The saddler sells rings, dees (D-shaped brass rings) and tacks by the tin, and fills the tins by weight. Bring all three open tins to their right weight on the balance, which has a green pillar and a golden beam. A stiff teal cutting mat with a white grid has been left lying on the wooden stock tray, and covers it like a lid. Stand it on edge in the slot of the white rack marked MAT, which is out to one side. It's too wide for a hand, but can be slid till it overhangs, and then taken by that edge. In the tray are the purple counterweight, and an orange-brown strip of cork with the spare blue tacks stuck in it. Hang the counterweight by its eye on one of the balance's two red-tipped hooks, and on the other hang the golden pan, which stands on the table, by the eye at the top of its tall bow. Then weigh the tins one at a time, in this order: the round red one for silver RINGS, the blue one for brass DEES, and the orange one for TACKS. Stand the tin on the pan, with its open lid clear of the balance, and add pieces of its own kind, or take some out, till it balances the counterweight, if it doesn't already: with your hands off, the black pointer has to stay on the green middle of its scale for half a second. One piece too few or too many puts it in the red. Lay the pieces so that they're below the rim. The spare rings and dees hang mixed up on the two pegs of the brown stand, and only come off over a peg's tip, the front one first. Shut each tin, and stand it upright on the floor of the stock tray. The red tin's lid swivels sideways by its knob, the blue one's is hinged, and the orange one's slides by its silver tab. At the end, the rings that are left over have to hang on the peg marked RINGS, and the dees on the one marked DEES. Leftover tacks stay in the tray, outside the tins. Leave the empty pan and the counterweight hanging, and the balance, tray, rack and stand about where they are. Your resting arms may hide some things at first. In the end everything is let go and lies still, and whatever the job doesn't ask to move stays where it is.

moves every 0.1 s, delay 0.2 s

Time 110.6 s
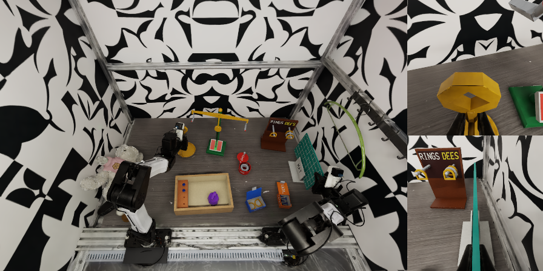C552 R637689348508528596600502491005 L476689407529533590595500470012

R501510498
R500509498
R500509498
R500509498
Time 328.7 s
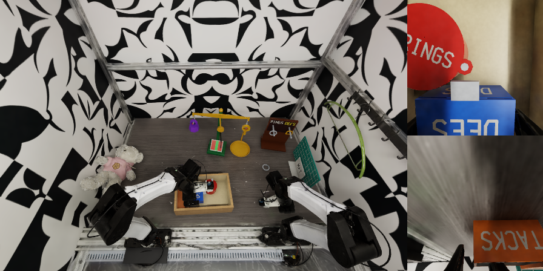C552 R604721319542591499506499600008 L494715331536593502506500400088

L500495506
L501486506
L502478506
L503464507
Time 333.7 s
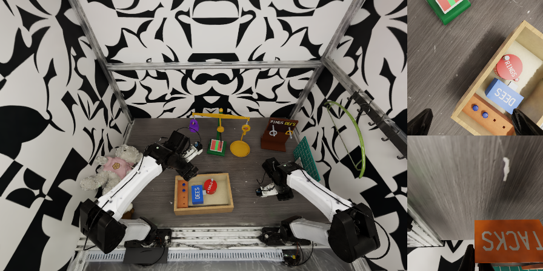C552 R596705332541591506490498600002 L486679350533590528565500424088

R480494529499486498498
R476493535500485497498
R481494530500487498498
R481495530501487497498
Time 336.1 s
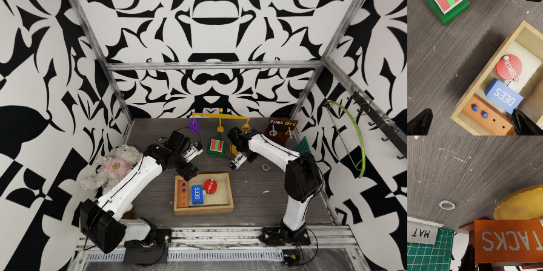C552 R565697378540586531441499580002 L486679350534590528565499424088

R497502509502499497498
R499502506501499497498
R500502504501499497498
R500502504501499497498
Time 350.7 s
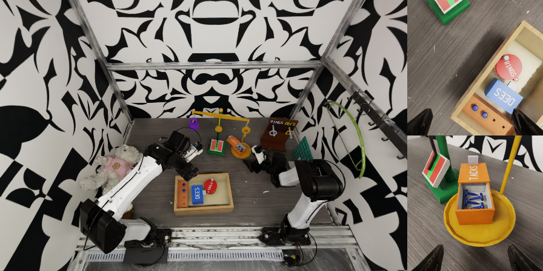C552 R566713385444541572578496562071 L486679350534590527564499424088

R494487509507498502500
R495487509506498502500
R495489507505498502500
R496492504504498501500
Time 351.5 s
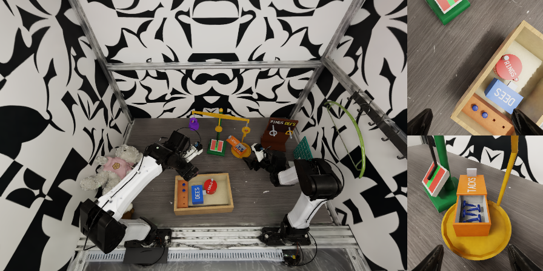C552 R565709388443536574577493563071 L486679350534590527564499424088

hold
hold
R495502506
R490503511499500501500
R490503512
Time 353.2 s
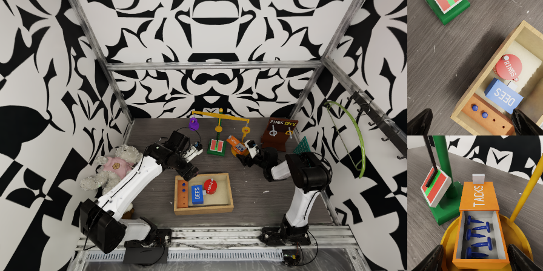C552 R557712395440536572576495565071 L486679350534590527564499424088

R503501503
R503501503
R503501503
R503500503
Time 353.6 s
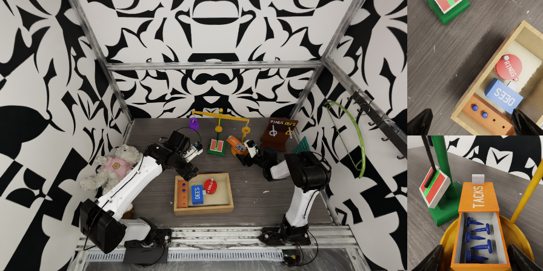C552 R557712395441536572576495565071 L486679350534590527564499424088

R502500502
hold
hold
hold
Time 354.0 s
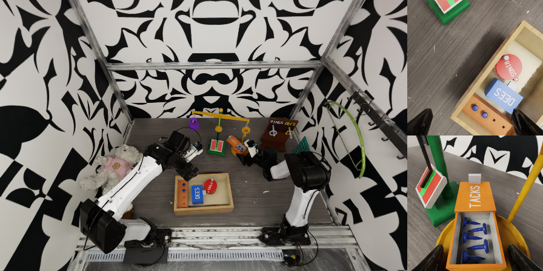C552 R557712396442536573577495563071 L486679350534590527564499424088

hold
R500500500500499501467
R500500500500499501467
R500500499500500501482
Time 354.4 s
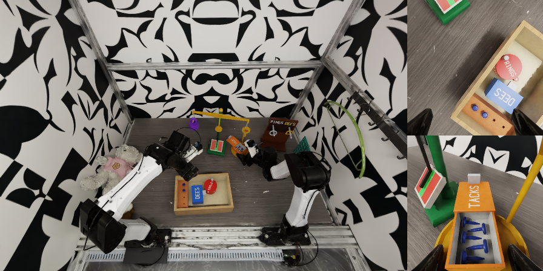C552 R557712396442536573577495563056 L486679350534590527564499424088

R500500499500500501491
R500500499500500501491
R500500499499499500491
hold
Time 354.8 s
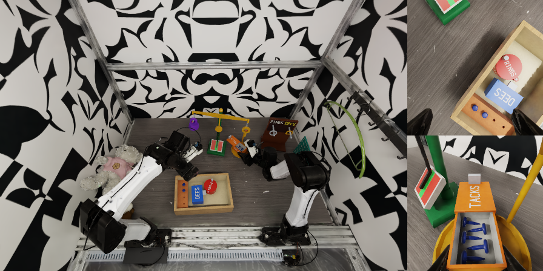C552 R557712396442535574577495563048 L486679350534590527564499424088

R500501498
R499501498
R499501499
hold
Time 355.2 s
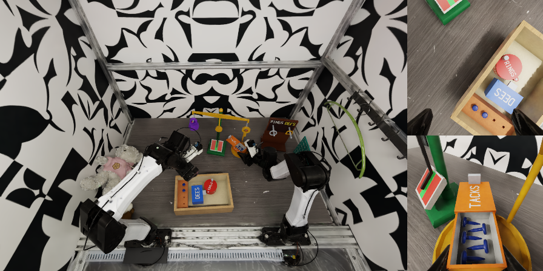C552 R557712396442535573577495564048 L486679350534590527564499424088

hold
hold
hold
R500498501
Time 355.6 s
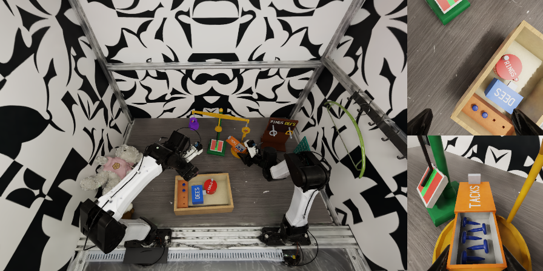C552 R557713395441536572577496564048 L486679350534590527564499424088

R500498501
R500498500
R500498500
R501498500
R501498500
R501498500
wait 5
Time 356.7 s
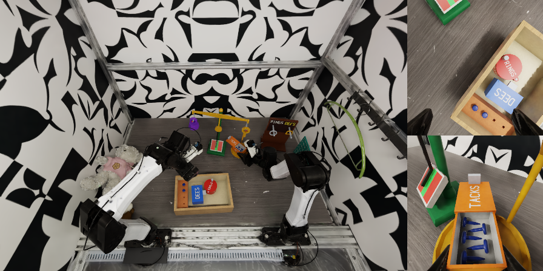C552 R557712396441536572576496564048 L486679350534590527564499424088

hold
hold
hold
R501494500 L505503512500496500481
R502487500 L510507525500491500481
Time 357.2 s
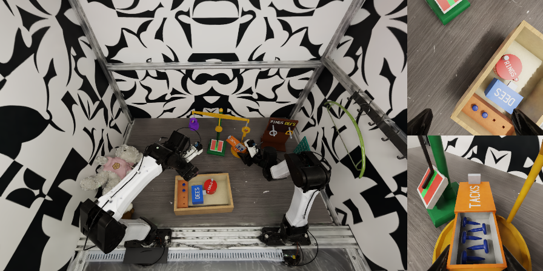C552 R557712396441536572576496564048 L486679350534590527564499424088

R502481500 L515510538500487500460
R501479499 L517506547503484499460
R501482500 L518501548505484498472
R502481501 L519500548506483498464
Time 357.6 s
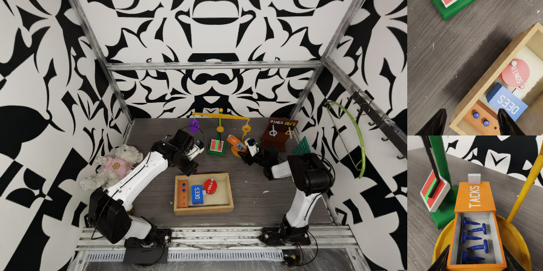C552 R557708395441537572576496564048 L489685357529592525571497430036

R501475503504501501490 L519501548506483498470
R501471504505501501490 L519503548506483498491
R502472505506501501490 L520505547505482498500
R501475505506500501490 L522507546505480498500
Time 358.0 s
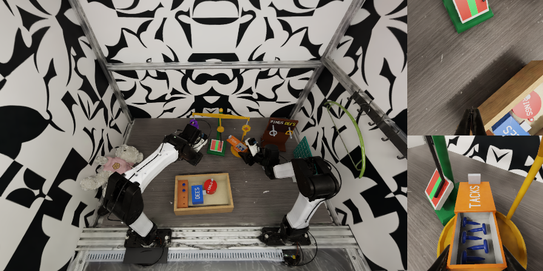C552 R557706393442540571576498564048 L495689369525592530580498441000

R501479506506500502490 L523506543505481498500
R503480502506500502490 L526507527505486498500
R506477497506500502490 L529507514505491499500
R510476488507500502490 L521502507505494499500
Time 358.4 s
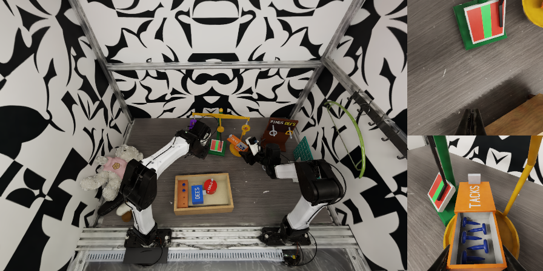C552 R557704392442541570577498564048 L501694380520592534589498454000

R511478480507499502490 L513497508505495499500
R512483473506499502490 L504493512505495499500
R512486470505498501490 L501493512505496499500
R499487475505490503490 L501493511504497499500
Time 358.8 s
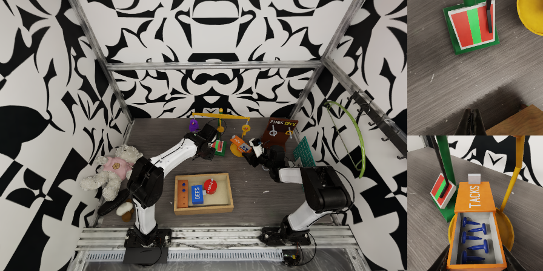C552 R562701386444540572578497562048 L507696378519592535589498455000

R486487482505483504490 L501493511504497499500
R472489489504477504490 L501494509503498499500
R464492490503474504490 L500497507
R460493494504473504490 L499501503
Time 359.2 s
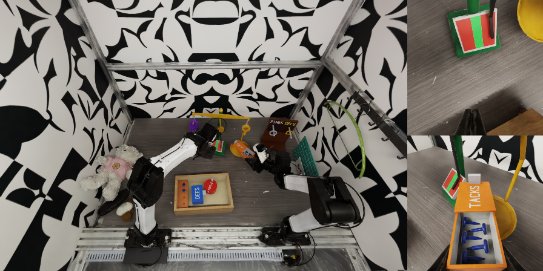C552 R562701378437539567572498569048 L508694380520590538590499457000

R458493494504472504490 L499502501
R458494493504473504490
R462494493504475504490
R467494494504478504490
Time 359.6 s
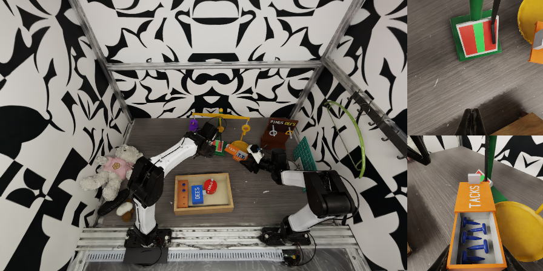C552 R552702376423539550555500584048 L508694381519590539590499457000

R478494495503484504490
R481495495503487504490
R482495496502488504490
R481495497502488504490
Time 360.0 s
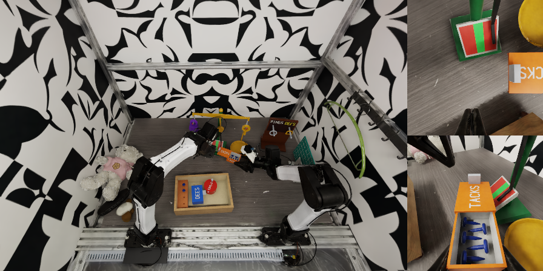C552 R545702375416538539542499591048 L508694381519590539590499457000

R482494498502488504490
R483494498502489504490
R484495497502489504490
R483496497502489503490
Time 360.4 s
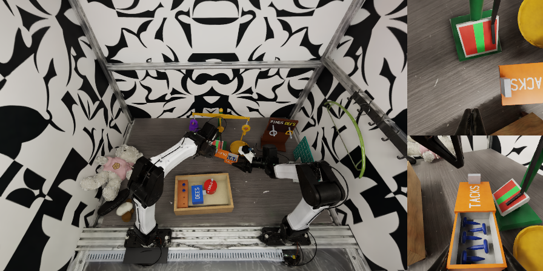C552 R542702374413537533536499593048 L508694381519590539590499457000

R486496497501490503490
R489495498501492504490
R492494498501494504490
R492495499501495504490
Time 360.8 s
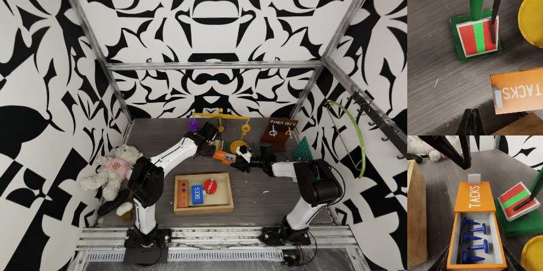C552 R539703374412537529531499595048 L508694381519590539590499457000

R493495499501495504490
R493495499501495504490
R493494500501495503490
R495493501502497503490
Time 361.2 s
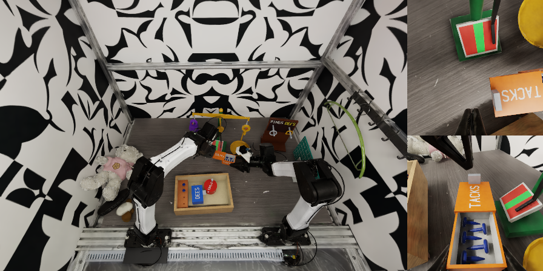C552 R539703373411537527529500596048 L508694381519590539590499457000

R497494501502498502490
hold
hold
hold
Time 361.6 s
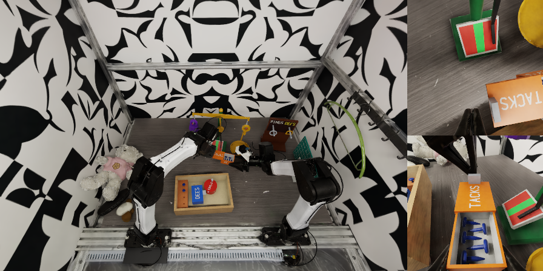C552 R537701373409534524526499597048 L508694381519590539590499457000

hold
R501502501
hold
hold
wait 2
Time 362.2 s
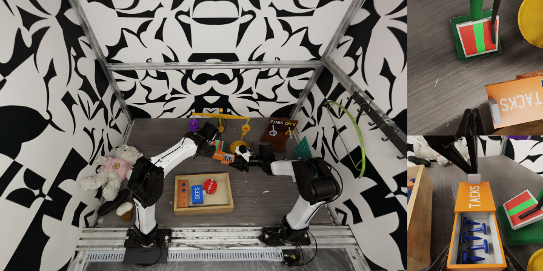C552 R537701373409534524526499597048 L508694381519590539590499457000

L505500499500499501500
L511500498
L518499497500499502500
L523497496
L525495494
L521495494
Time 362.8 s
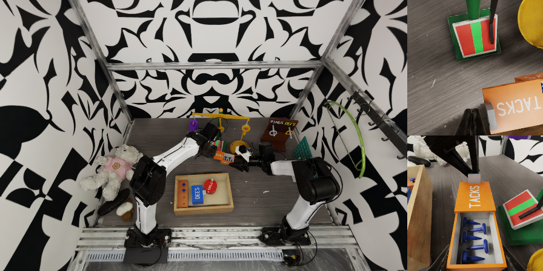C552 R537701373409534524526499597048 L512696381519591538590499457000

L518495495
L518495495
L517495495
L517495495
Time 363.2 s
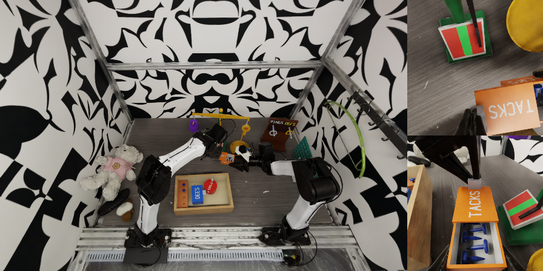C552 R537701373409534524526499597048 L516696380516591539591501459000

L515495496
L515495496
L515495495
L516495495
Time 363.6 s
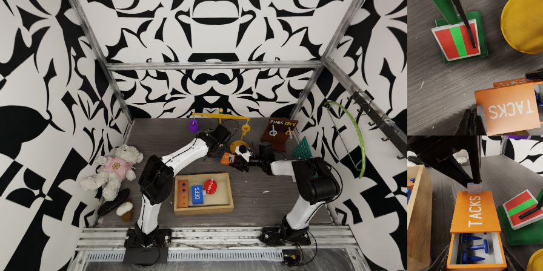C552 R537701373409534524526499597048 L518696379516591539591502459000

L514495496
L511495497
L509495497
L508495497
